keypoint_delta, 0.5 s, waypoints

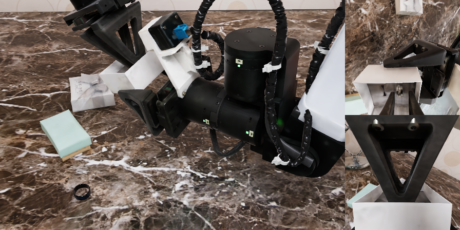R -44 287 414, -78 11 62, 59 -20 78, 70. L -55 248 413, 47 87 -16, 62 -46 -64, 19. Camera 397, 0 65 76, 100 1 0

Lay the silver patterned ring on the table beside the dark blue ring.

R500500500502498503496499496 L501507499497502505502498499
